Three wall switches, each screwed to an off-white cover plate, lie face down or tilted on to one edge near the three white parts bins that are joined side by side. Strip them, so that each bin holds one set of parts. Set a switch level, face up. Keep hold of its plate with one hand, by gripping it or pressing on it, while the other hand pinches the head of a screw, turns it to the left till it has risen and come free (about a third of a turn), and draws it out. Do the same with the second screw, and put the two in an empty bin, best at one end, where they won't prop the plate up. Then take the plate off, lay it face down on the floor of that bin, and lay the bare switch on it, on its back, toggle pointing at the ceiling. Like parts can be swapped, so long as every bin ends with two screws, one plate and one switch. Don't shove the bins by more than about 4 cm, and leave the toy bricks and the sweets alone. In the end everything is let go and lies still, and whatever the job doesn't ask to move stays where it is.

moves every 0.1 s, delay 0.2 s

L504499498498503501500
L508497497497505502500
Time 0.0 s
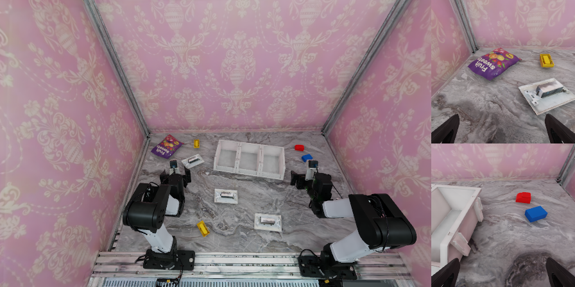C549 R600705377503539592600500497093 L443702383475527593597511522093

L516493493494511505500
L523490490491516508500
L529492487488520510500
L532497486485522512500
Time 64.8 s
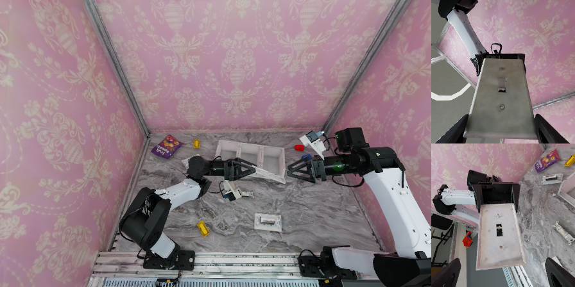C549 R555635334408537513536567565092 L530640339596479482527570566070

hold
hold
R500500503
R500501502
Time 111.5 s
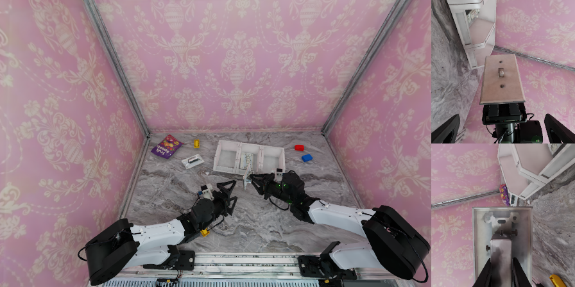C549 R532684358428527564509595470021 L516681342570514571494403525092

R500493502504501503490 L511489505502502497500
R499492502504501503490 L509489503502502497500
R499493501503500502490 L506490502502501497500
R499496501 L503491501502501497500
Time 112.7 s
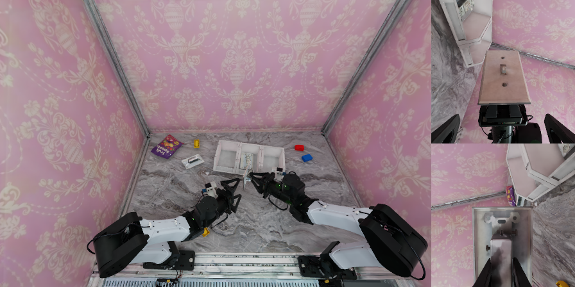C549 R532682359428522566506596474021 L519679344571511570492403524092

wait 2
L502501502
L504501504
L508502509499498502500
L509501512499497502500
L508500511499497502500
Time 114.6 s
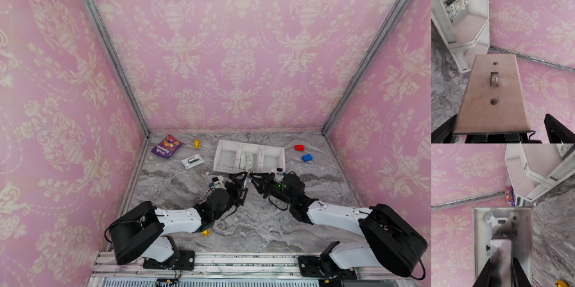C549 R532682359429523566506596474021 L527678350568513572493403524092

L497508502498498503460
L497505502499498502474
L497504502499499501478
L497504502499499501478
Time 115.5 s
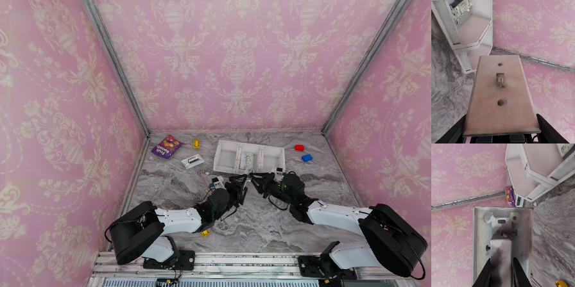C549 R532682359429523566506596474021 L527679350568515572495403525070

L498502501
L498501501
L498501501
L498502501
L498501501
L498501501
L498501501
L498501501
L498501501
L498501501
L498501501
L498501501
L498501501
L498501501
L499501501
R500499500500500500515 L499501501
R500499500500500500515 L499501501
R500499500500500500514
L507494494502503498490
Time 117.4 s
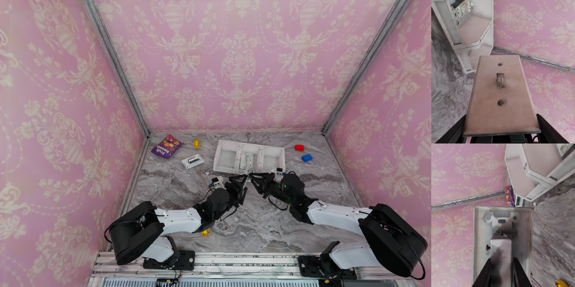C549 R532682359428523566506596474034 L524681352564519574497404527070

L513488491503506495490
L513487492503506495490
L510487494503505495490
L508489496502504496490
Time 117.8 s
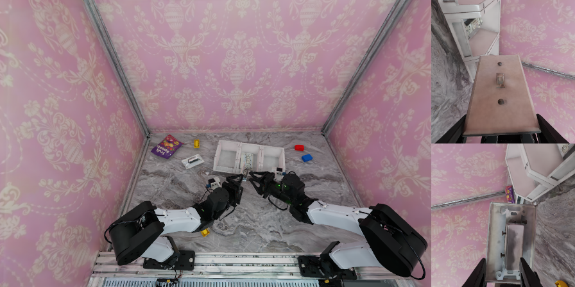C549 R532682359428523566506596474035 L523683352563520575498404528070

L506492497502503497490
L504495498501502498490
L503496499
R500502499 L503497499
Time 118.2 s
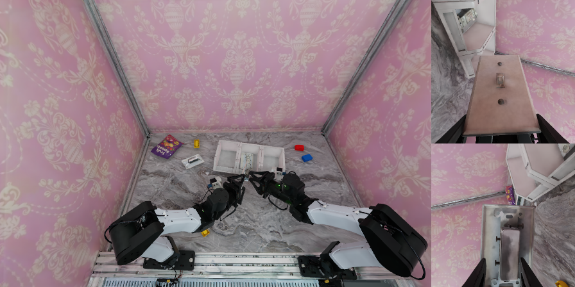C549 R532682359428522566506596474035 L525681351565518574496404526070

R500502499 L502497499516505516490
R501502500 L502497499532508534490
R505501495 L502498499545511548490
R510499491 L501499500552511556490
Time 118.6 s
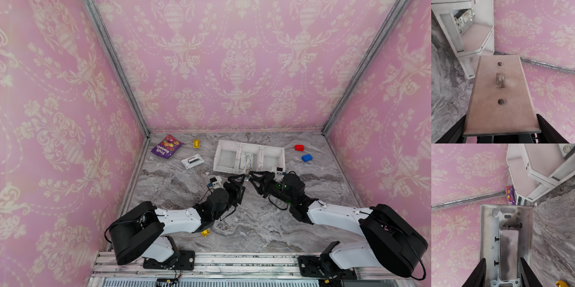C549 R532682359429522566506596474035 L525680351566516573506402516070

R518497483499500500500 L499501502555511560490
R525503476496501498500 L498502502557511563490
R524515481489503493500 L498503502557511564490
R518525488483505490500 L498503503558510564490
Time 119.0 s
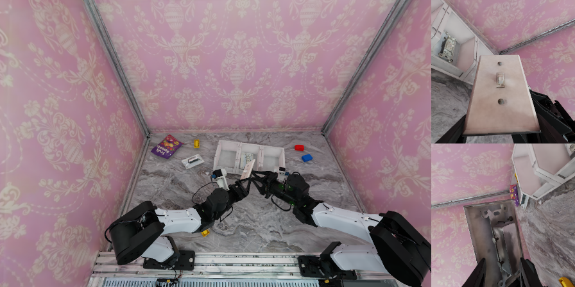C549 R536677355428519567504597477035 L526679350568515572553423466070

R512537497477507486500 L496507503543510548490
R509539503474509484500 L495511504527509532490
R509538505473511484500 L494520502515515520490
R510542505471512483500 L495530499508521514490
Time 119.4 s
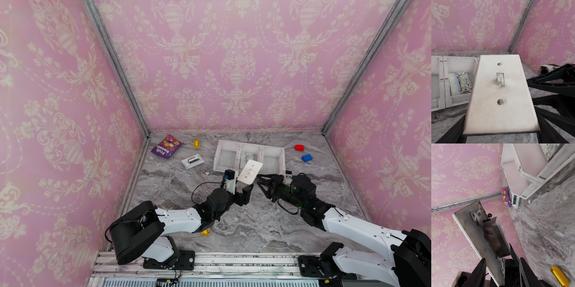C549 R539679353433533566510593464035 L526679351568515572573477436070

R510545503470512482480 L496538495505526512490
R511544502471512482480 L497538492503529510490
R512542500472512483489 L497534491504530509490
R513541498472512482500 L497530491504531507490
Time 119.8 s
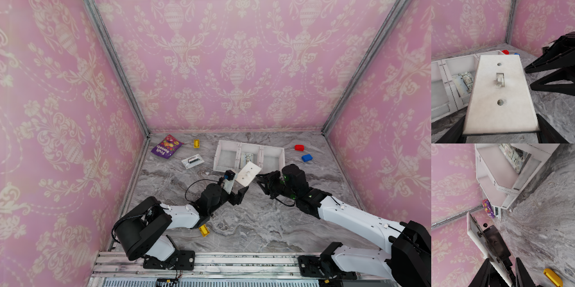C549 R540685357445557561518579442016 L523690354577522559562489423070

R513541497471512482500 L497531489504531507490
R513539497471512482500 L497531489503531507490
R514539495471512482500 L497528491504531506490
R516539494471512481500 L497527493504531506490
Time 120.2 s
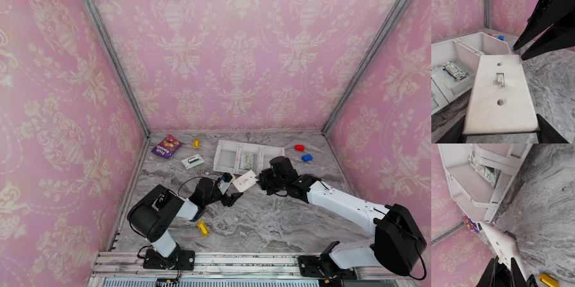C549 R540692360459577549521561424016 L520701353588529537541493409070

R518539493471512481500 L494532491502531507490
R519538492471513480500 L492538488500531508490
R518537489472512480500 L491541485498528508490
R519536488473511480500 L490543483496524508490
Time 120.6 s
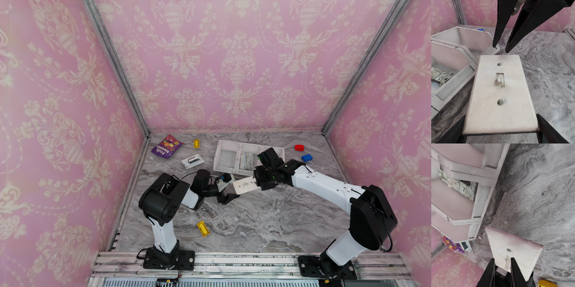C549 R540699362473591532522538410016 L519708356594531515515502401070

R513535481477507482500 L490540480494518506490
R508534476480503484500 L491535480493512504490
R508527476485502487500 L492525482492507502490
R504523476489500489500 L494516486492505501490
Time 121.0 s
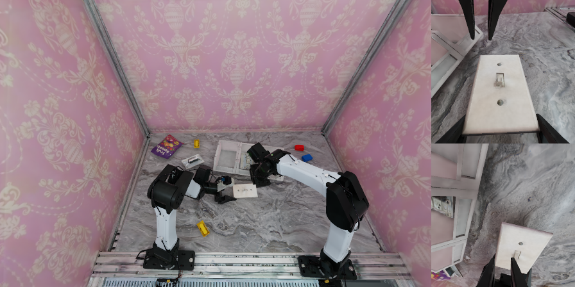C549 R539706362485598517519519404016 L518718355593537499497505400070

R502520478491499491500 L495510489493503500490
R501520481492499491500 L495508490492502500490
R502520483493499491500 L495508490492502501490
R503520485493499491500 L495507491492502500490
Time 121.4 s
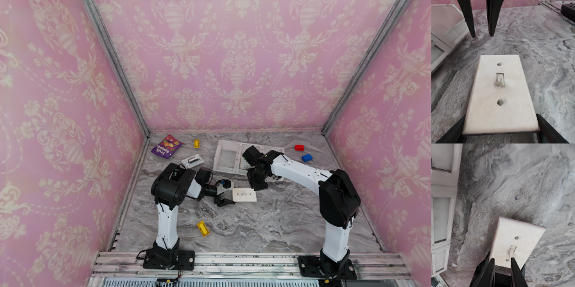C549 R537708358488599511523513404016 L518721354593537497495505400070

R506517486494500492500 L495507491492502500490
R506517487494500492500 L495507491492502500490
R506517487494500492500 L494506491492501501490
R505518486494500492500 L495506492493501501490
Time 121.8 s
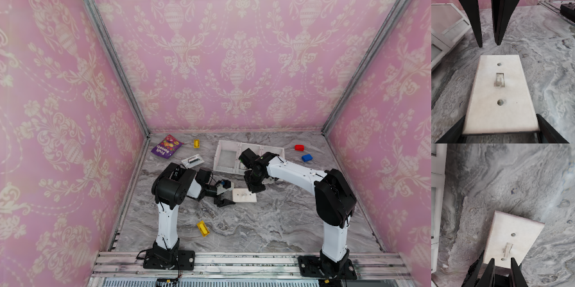C549 R535710356489599509525512404016 L518721354593537496494505400070

R506517486494500492500 L496505493494501501490
R508516488494501492500 L497505494495500501490
R509515490495501492500 L498504496497500501490
R510514490495501492500 L499503498
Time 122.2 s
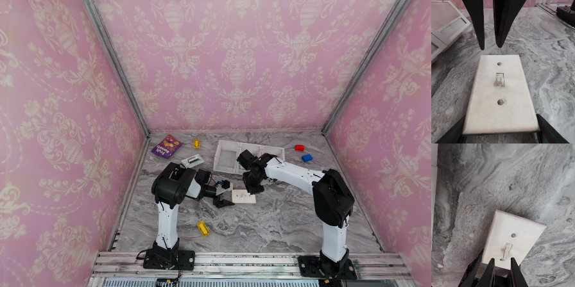C549 R533711355490599508527511404016 L517722352593536493493500400070

R510514490495501492500 L499503498
R511514490495502492500 L499503499
R510512492496502494500 L499502499
R507507494497501496500 L499502499
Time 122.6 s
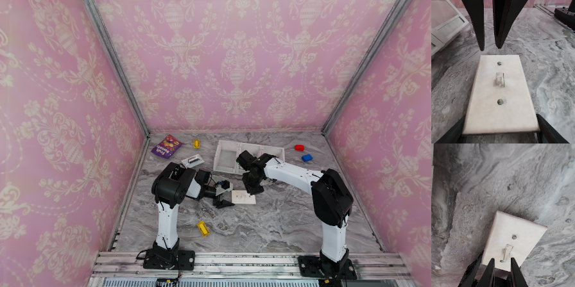C549 R534713354493600506527508404016 L517722352593536493493500400070

R505503496498501497500 L499502499
R503503497 L499502499
R502502498 L499502499
L499502499
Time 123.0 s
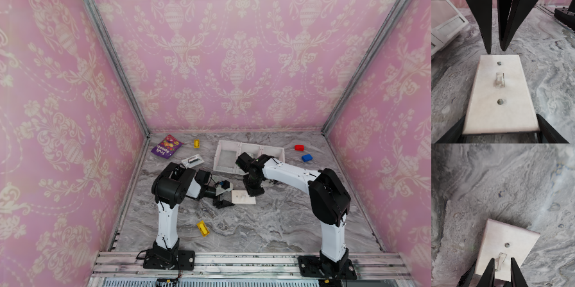C549 R536714353496600504526505404016 L517722352593536493493499400070

L499502499
L499502499
L499502500
hold
hold
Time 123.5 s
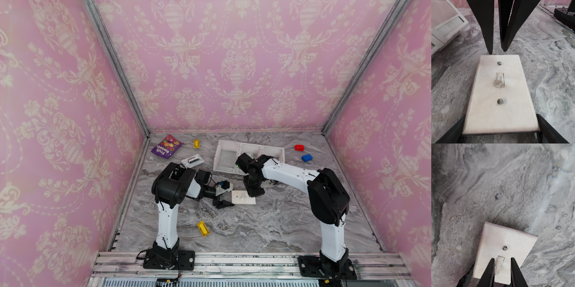C549 R536715352497600503526504404016 L517722352593536493492499400070

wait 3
R498502500
R498504499499499500500
R497507499
R497509499498499499500
R497509499
R497507500
R497506501499499500500
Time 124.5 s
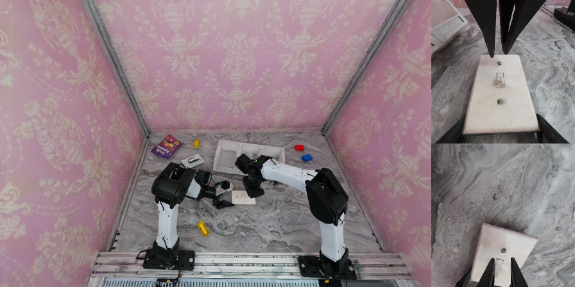C549 R536717352499600502527502404016 L517722352593536493492499400070

R497507501
R498510501499499499500
R498510501498499499500
R497509502
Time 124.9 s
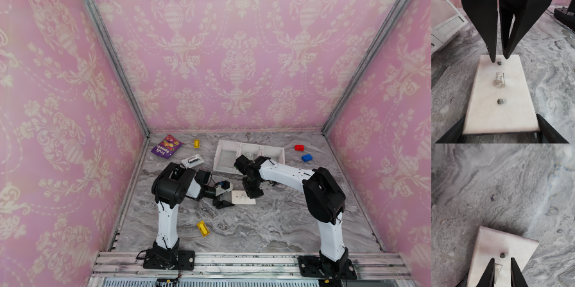C549 R536719351500600500527501404016 L517722352593536493492499400070

R498507502
R498503502
R498503501
R498503501
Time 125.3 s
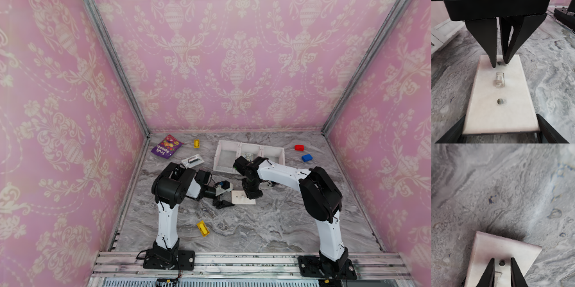C549 R536720352501600499527499404016 L517722352593536493493499400070

R498503501
R498503501
R498503501
R499503501
R499502501
R499502501
R499502500
R499502500
R500502500
R500502500
R499501500
R498501499
R498501499499501500484
R499501499499501500484
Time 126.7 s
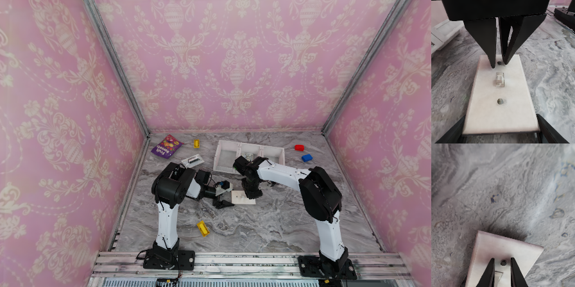C549 R535720352500600500528500404016 L517722352593536493493499400070

R500501499500501499495
R500501499500501499495
R500501500500501500495
R500501500500480500495
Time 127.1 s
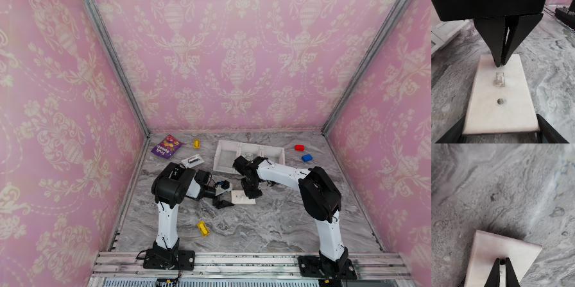C549 R535720352500600499528499404005 L517723352593537493493499400070

R500501500500459500495
R499501499500441500495
R499501500500432500495
R500501500500427500495
R500501500500425500495
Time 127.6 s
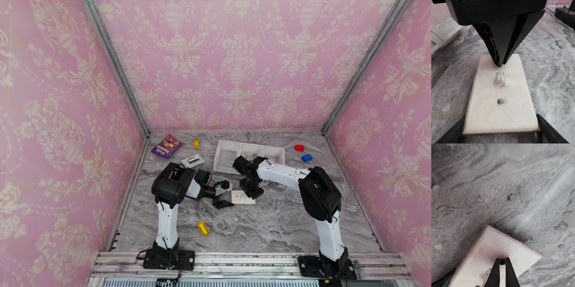C549 R535720352500600499560499420005 L517723352593537493493499400070

R500501499500424500495
R500501499500424500495
R501501499500424500495
R500501499500423500495
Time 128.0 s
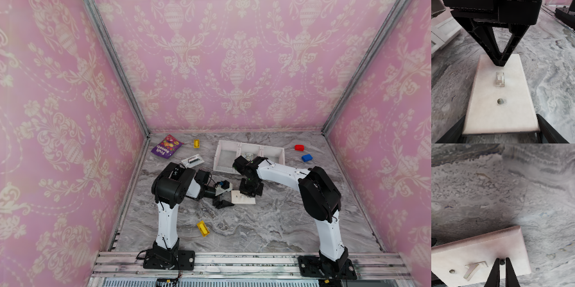C549 R535720352501600499599499487005 L517723352593537493493499400070

R500502499499423500495
R500503499499423500495
R500496499500444500495
R500488499500465500495
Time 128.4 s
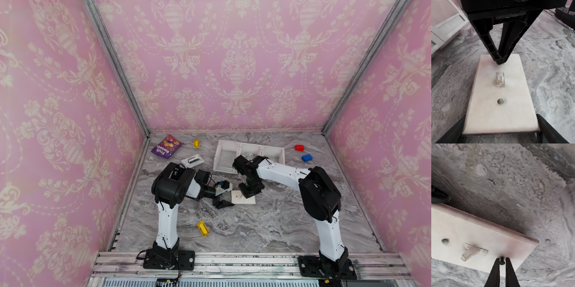C549 R534719352501600499583500556005 L517723352593537493493499400070

R500488499500482500495
R499489499500491500495
R499489500500495501495
R499490500
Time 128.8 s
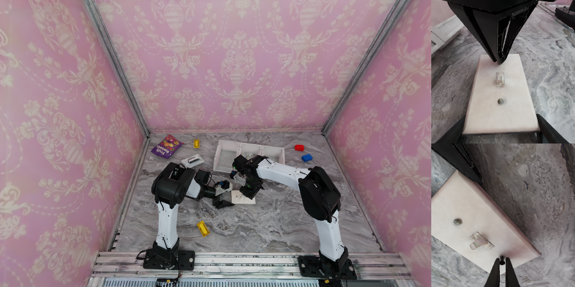C549 R534719352501600498564500577005 L517723352593537493493499400070

R499490500
R500490500
R500491500
R500492500
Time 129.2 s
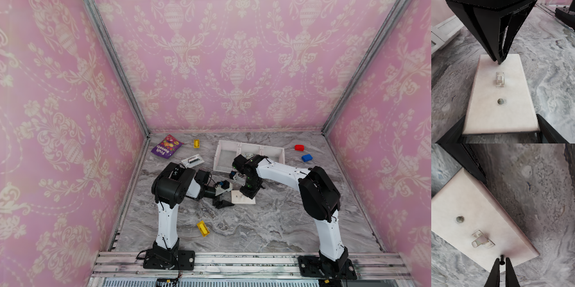C549 R534719352502600498562500579005 L517723352593537493493499400070

R500493500
R500494500
R500494500
R500494500
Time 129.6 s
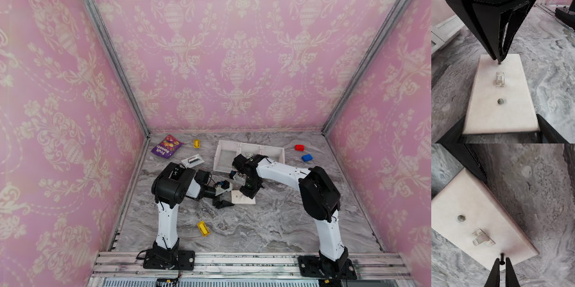C549 R534718352502600498561501579005 L517723352593537493493499400070

R499495500
R499496501
hold
hold
hold
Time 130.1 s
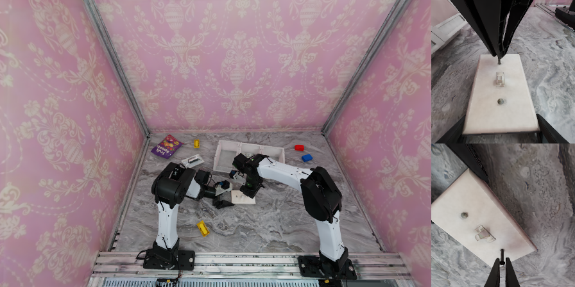C549 R534717352501600499561500579005 L517723352593537493493499400070

hold
R500498500501500500495
R500495500502500501495
R500488502503500502495
R500482503504500503495
R506477513506496504495 L500499500
R512474523507493505495 L500497499
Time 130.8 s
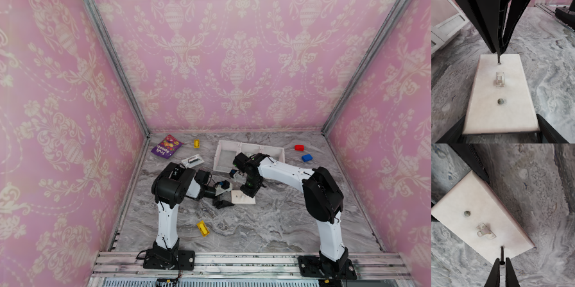C549 R534714352500600500561500579005 L517723352593537493493499400070

R512480522506493504495 L500497500
R521483524506492504495 L500497500
R527486521506489503495 L500497500
R531486521507487504495 L501497500
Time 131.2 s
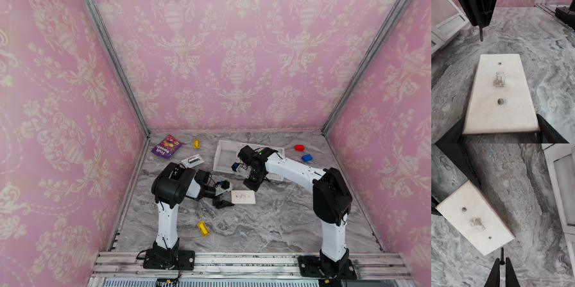C549 R537706359494600508558497582005 L517723352593537493493499400070

R537489519507486504495 L501497500
R537493517507485504495 L500497500
R536495517507484505495 L500497500
R524498513506487504495 L500497500
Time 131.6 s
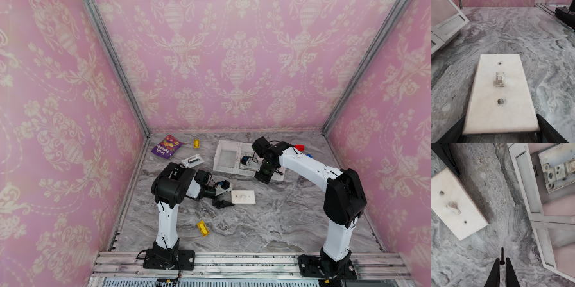C549 R550700365490599514550493586005 L517723352593537493493499400070

R522499515506486505495 L500497500
R523499518507485505495 L500497500
R525500519507485506495 L500498500
R523504528508486506495
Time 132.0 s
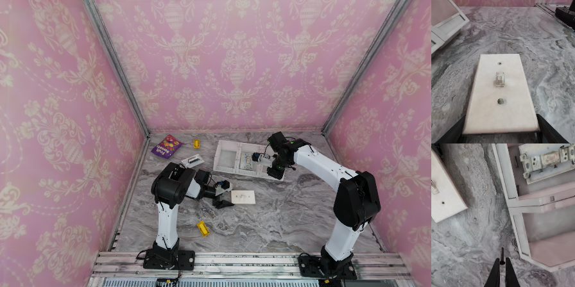C549 R559697369484597518540490591005 L516723352593537493493499400070

R515508534508486506495
R505510529506487505495
R500513528504489504495 L501498500500500500517
R498516525503491503495 L501498500500500500517
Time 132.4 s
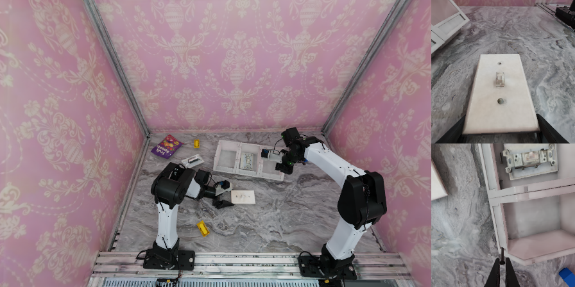C549 R567696376479595523533485593005 L516722352593537493494499400070

R497514519502494503495 L501498500500500499515
R497513513501496503495 L502495500
R497511508500497502495 L501491501502501497500
R497511507 L500486501504501497500
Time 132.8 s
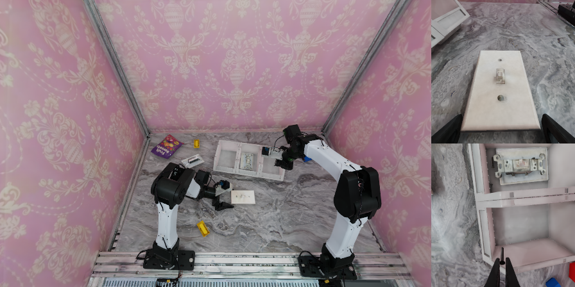C549 R568697382476594525527482595005 L516724352592539494495497400086

R498511507 L499482501505501496500
R498512506 L498481501505501496500
R499511505 L498483500505501497500
R500506503 L498486499504500497500
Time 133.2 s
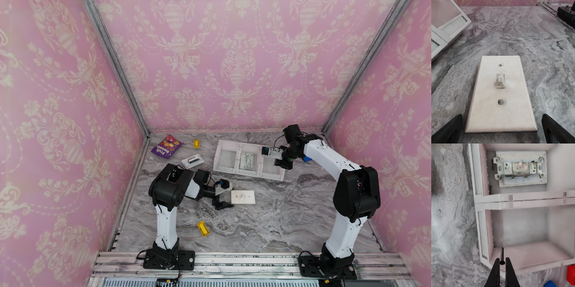C549 R567699383474594524525482595005 L516720352592538496495501400086

R500501502 L497488499503500497500
L497489501503500497500
L497488503504500497500
L497487503504500497500
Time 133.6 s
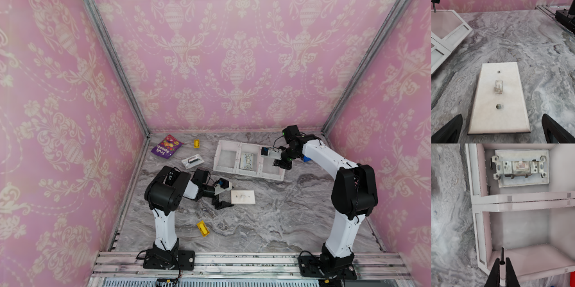C549 R567700384473593524525483595005 L515717351593537497495504400086

L498490502503500497500
L499494501502501498500
L499497501
L499497502
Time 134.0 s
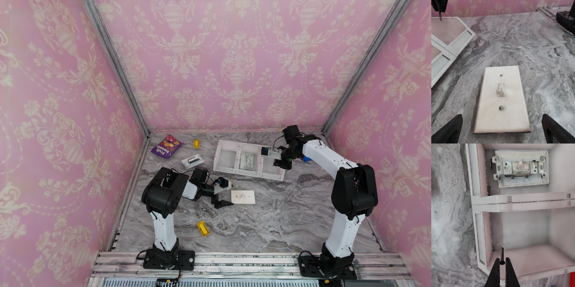C549 R567700384473593524525483595005 L515714352593536498496506400086

L499497502
L499497502
L500497501
L501497501
L501497500
L501498501
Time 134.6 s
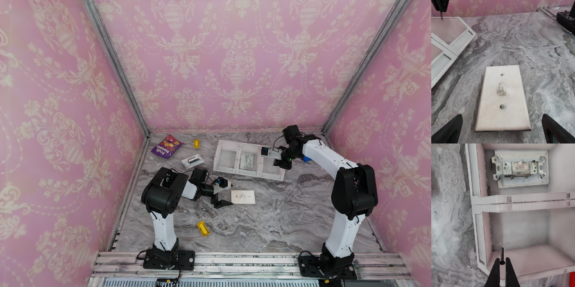C549 R567700384473593524525483595005 L515714352593536499496506400086

L501498501
L501499502
hold
hold
